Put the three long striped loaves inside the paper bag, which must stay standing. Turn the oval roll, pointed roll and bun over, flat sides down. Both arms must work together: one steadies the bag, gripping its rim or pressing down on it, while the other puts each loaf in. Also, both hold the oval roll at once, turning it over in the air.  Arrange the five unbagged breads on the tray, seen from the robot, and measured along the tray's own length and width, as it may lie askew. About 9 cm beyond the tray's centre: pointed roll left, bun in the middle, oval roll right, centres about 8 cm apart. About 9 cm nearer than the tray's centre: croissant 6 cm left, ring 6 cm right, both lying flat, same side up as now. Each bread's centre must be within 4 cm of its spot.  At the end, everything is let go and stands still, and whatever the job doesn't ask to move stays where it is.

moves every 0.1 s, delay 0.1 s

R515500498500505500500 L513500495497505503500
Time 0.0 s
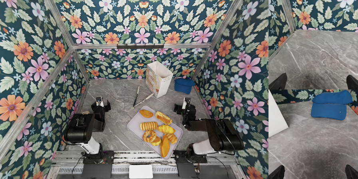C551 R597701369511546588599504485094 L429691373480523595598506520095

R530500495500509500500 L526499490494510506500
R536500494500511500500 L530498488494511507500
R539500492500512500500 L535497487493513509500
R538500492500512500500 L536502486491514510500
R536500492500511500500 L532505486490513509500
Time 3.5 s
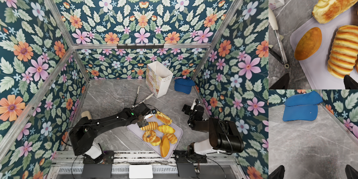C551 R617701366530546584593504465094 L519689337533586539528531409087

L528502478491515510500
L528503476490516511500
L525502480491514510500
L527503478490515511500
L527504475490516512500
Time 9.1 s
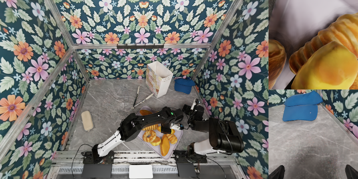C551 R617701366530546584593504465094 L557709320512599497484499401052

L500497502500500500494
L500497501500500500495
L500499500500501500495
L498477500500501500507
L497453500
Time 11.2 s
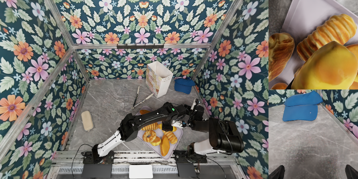C551 R617701366530546584593504465094 L556697320512599498484500401051

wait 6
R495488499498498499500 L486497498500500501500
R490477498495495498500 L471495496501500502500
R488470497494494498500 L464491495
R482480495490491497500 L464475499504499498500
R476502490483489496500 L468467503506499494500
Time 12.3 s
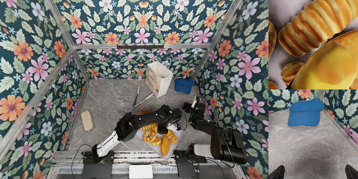C551 R614690367528544585595502468094 L545702316504600494484495401051

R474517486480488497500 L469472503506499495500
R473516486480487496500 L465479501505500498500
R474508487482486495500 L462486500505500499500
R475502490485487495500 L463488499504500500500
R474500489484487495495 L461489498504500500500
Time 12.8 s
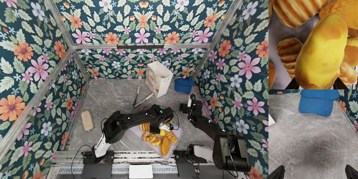C551 R604693364517561577598493484094 L530697315503600497484498401048

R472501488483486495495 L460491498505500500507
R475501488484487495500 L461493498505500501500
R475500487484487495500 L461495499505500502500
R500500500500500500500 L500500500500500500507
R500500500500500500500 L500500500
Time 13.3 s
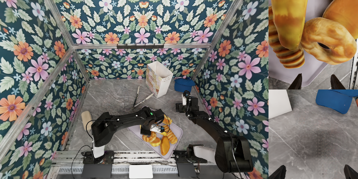C551 R593691363509570571599488500090 L517698312500600499484499401045

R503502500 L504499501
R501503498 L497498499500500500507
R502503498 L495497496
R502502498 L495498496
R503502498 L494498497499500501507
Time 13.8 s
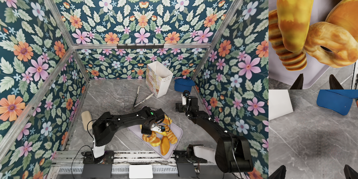C551 R594691364509569572599488499090 L520698314502600500484500401042

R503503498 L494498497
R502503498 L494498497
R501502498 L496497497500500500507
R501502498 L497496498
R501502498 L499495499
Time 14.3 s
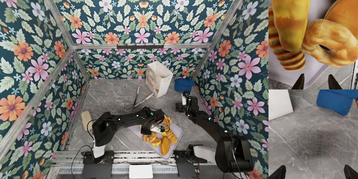C551 R594691364509569572599488499090 L519699313501600499484499401037

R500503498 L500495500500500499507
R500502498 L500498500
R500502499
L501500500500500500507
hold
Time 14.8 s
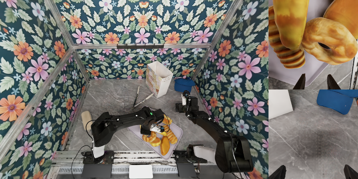C551 R594692363509570571599488499090 L518698313501600499484499401034

hold
L501500501500500500507
hold
hold
L501500500500500500507
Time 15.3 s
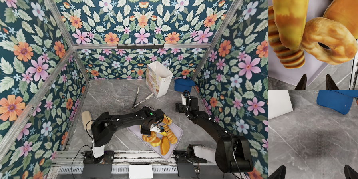C551 R594692363509570571599488499090 L518698313501600499484499401031

hold
hold
L501500501500500500507
hold
hold
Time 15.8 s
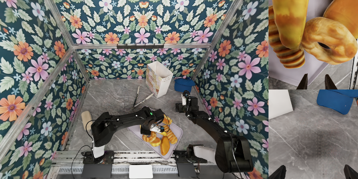C551 R594692363509570571599488499090 L518697313501600499484499401027

L501500500500500500507
hold
hold
L500501500500500500507
hold
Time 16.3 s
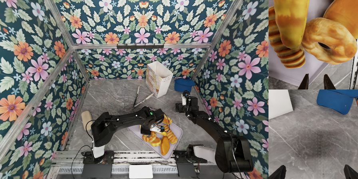C551 R594692363509570571599488499090 L519697313502600499484499401023

hold
L500501500500500500507
hold
hold
L500501500500500500507
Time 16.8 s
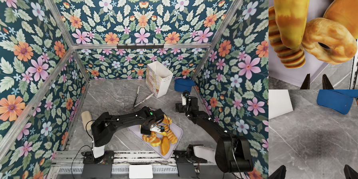C551 R594692363509570571599488499090 L519697313502600499484499401020

hold
hold
L500501500500500500507
hold
hold
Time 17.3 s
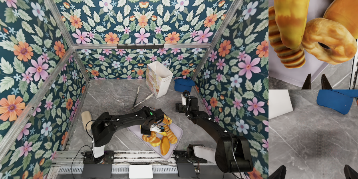C551 R594692363509570571599488499090 L519697313502600499484499401016

L500501500500500500507
hold
hold
L499501500500500501507
hold
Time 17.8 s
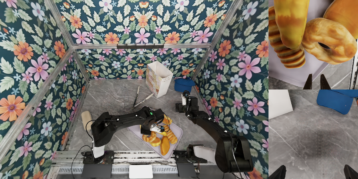C551 R594692363509570571599488499090 L519697313502600499484499401013

hold
L500500500500500500507
hold
hold
L500500500500500500507
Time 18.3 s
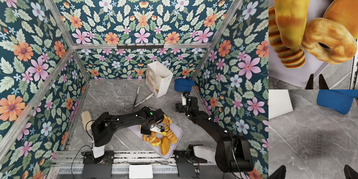C551 R594692363509570571599488499090 L519697313502600499484499401009

hold
hold
L500500500500500500507
hold
hold
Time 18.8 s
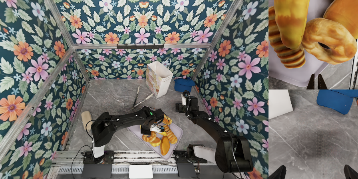C551 R594692363509570571599488499090 L519697313502600499484499401005

L500500500500500500507
hold
hold
L500500500500500500507
hold
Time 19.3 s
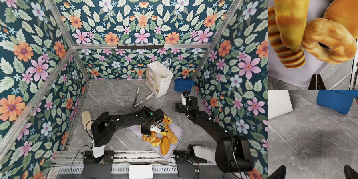C551 R594692363509570571599488499090 L519697313502600499484499401002

hold
L500500500500500500507
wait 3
L514498501505502503515
L529497501509505506515
L529496502509505505510
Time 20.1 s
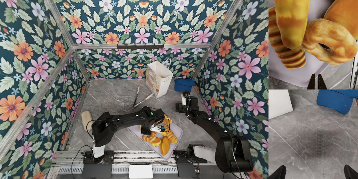C551 R594692363509570571599488499090 L522697313499600501482501402014

L529490501511506506517
L524482502513505509516
L520482504512503508508
L519486501512504509516
L511491500512504511516
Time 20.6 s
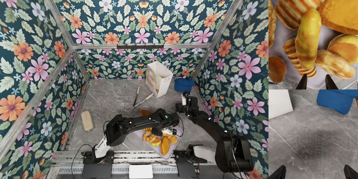C551 R594692363509570571599488499090 L537693313497599513472512405037

L512492502512504511509
L510498501511503509517
L505501502510502508517
L503503503509501507509
L503503504508501506500
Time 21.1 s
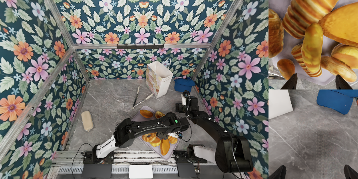C551 R594692363509570571599488499090 L544694312490597523465518408061

L504502503507501505500
L504501502507501504500
L504501501507501504500
L504501501507501504500
L503501501506500503500
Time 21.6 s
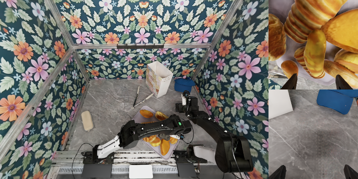C551 R594692363509570571599488499090 L547695313487595528461521410061

L500500502505500503500
L497498502504499502500
L498496502504499502500
L498497502504499501500
L498497502504499501500
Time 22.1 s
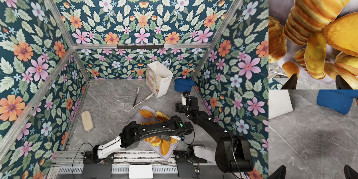C551 R594692363509570571599488499090 L547696313486594530461522411061

L498498501503499501500
L498499500
hold
hold
hold
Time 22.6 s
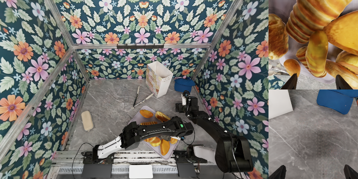C551 R594692363509570571599488499090 L547695313485593532461525411061

hold
L498511504494500500500
L499512504494500500500
L499511503494501500500
L501507502495501499500
L501506501496501499500
L501505501497501499500
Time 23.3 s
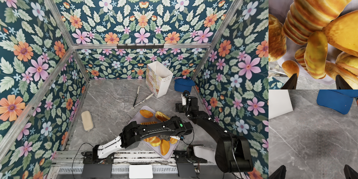C551 R594692363509570571599488499090 L547697313485594530461522411061

L501505501497501499500
L501503501
hold
hold
L500498500
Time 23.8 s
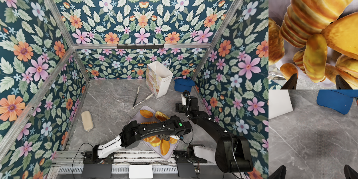C551 R594692363509570571599488499090 L547699313485595528461520410061

L500497500
L500497500
L500496500
L500496500
L500496500
L500497500
L500497500
L500497500
L500497500
L500497500
L500497500
R515500498500505500495 L498506503498500499500
R531500497500510500495 L497516506496500498500
R543500495500514500494 L497525509493500498500
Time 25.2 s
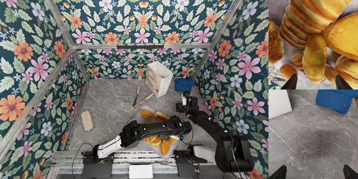C551 R598692363512570571599488494086 L545701313485595526460518410061

R533500496500511500494 L501522508494500497500
R516500497500505500494 L505520507496501496500
R504500499 L505520503498501497500
L504516501499501497495
L504509500499501497495
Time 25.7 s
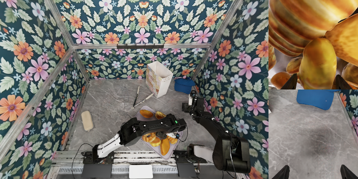C551 R607692362520570569598488484079 L544708317485596522461515409060

L505504499499501498494
L505500499499501498494
L504500499499500498494
L504500499499500498494
L504499499500500498494
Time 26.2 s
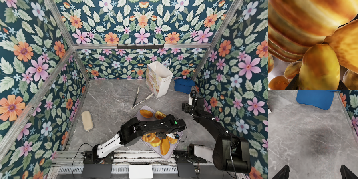C551 R607692362520570569598488484079 L544710317486597522461515409050

L503499499500500499494
L501499500500500499494
L501499500500500499494
L501499500500500499494
L500499500500500500494
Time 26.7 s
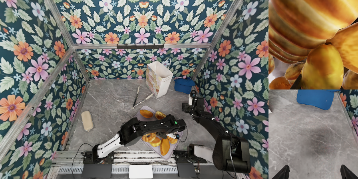C551 R607692362520570569598488484079 L545710317487597521461515409040

L500500500500500500494
L499500500500500500494
L499500500500500500494
L499500500500500500495
L499500500500500501495
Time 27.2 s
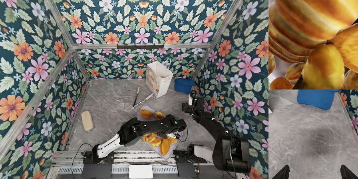C551 R607692362519570569598488485079 L545709317488597521461515409037

L499492499500500501507
L499484498
L500479498
L500478499
L498481498
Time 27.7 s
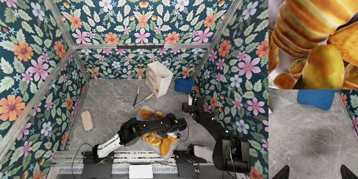C551 R607692362519570569598488485079 L546704317489597522461516409037

L497485497
L497488497
L498489497
L498490497
L498491497
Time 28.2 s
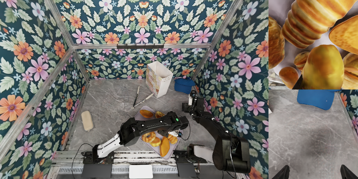C551 R607692362519570569598488485079 L546699317489597522461516409037

L499494497
L499497497
L499500497
L499502497
L499504497
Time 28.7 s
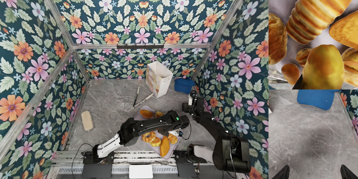C551 R607692362519570569598488485079 L546696317489597522461516409037

L500504497
L500504498
L501504498
L500506499
L500506499
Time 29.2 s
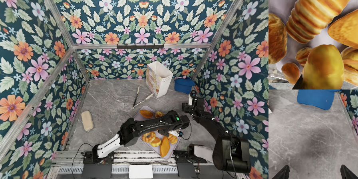C551 R607692362519570569598488485079 L546695316489597522461516409037

L499507500
L499506500
L500504500
hold
hold
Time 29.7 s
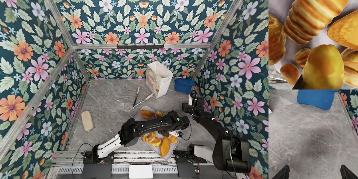C551 R607692362519570569598488485079 L546697316487597521461515409037

hold
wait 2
R491500500496496499500 L487496507504497499500
R482499499492492498500 L473493514508493499500
R475498499489489498500 L463488520511491498500
R472494501488488497500 L465475527515489494500
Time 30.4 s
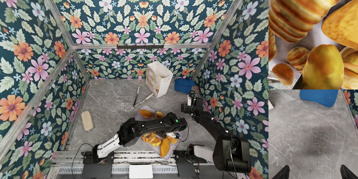C551 R603692361516573566599486491079 L538702315480595522463514408037

R473496500487488497500 L467471532518488491500
R473500497486488496500 L466475534518487491500
R474502494484488496500 L464483533518488493500
R474501493484488495500 L463487532518488493500
R476500493485489495500 L464489531518488494500
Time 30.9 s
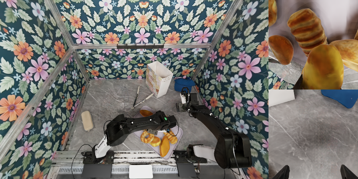C551 R591690361508582557598484510079 L522697324479591535476530408037

R476500491485489495500 L464490532518488493500
R477500489484489495500 L464492533519488493500
R477500489484489495500 L463495532519488494500
R477500488484488495500 L463496531519488494500
R477501486483488495500 L464496531520488494500
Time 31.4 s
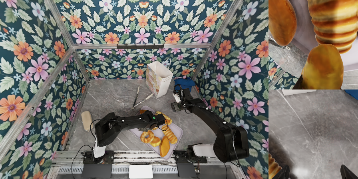C551 R581689359503589545594483528079 L506699332474585546489544411037

R477501485483488495500 L463496531520488494500
R476502485483487495500 L463495532520488494500
R476504484483487495500 L462495532520488494500
R476505484483487495500 L462494532520488494500
R475507485483487496500 L462493531521488494500
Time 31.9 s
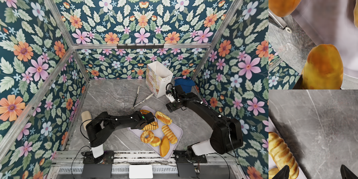C551 R571689356501595531587484546079 L489703339468578554501558418036

R475508486483487496500 L462492532521488495500
R475509487483487496500 L462491531521489495500
R474512487482487495500 L467499528520490496500
R475512487482487495500 L473504524518492497500
R478512487484488496500 L480508521516494498500
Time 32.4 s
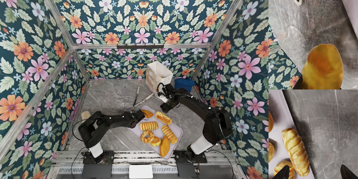C551 R560692355502599515578489561079 L474707346462569561514570430036

R485510487486491496500 L486505519513496498500
R488509488487492496500 L491504515510497499500
R488509490488493496500 L495502512508498499500
R488509490488493497500 L496502509507499500500
R490508489489493497500 L494502507506499501500
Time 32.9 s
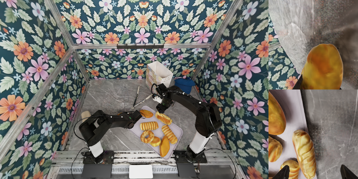C551 R554695354503600506572494570079 L473710350462566565518574435036

R492507489490494497500 L493501506505499502500
R492507490490494497500 L493500506505499502500
R492507490490495497500 L493500505505499502500
R492508490490495497500 L492501505505498502500
R495506490491496497500 L492500504504498502500
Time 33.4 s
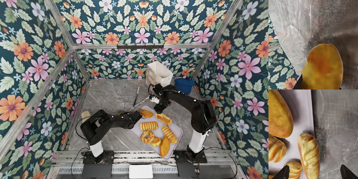C551 R550696354504600501568497574079 L473712350462566565518574436036

R498504490492497497500 L492498505504498502500
R499503490493498497500 L492497505504498502500
R500503490493498497500 L492496505504498501500
R500503491494498497500 L492496504504498501500
R500503491494498498500 L493496504504499501500
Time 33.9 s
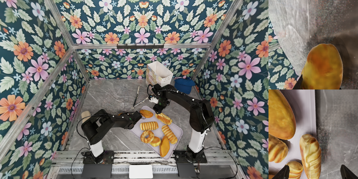C551 R549697354505600499566498575079 L472713350462565565518575436036

R501503492495499498500 L494496503504499502500
R501502493496499499500 L496496503503500501500
R501501496 L498496502
L500497502
L501497501
